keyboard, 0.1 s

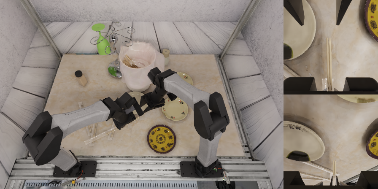R 0 755 353, -37 91 -16, 48 4 -88, 33. L -107 813 286, 24 96 12, 46 0 -89, 12. Camera 866, 0 86 51, 100 0 0

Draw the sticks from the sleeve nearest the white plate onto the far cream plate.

L> x5
